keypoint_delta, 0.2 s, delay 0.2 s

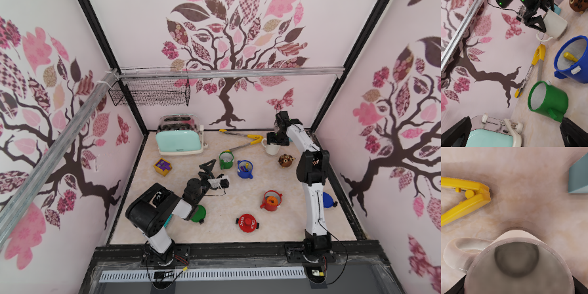R 314 799 701, -4 94 34, 100 6 -6, 78. L -23 731 477, 54 4 84, 37 89 -28, 93. Camera 879, -1 76 65, 100 1 0

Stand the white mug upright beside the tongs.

R504494504561501511478489511 L500500500502504499498496501
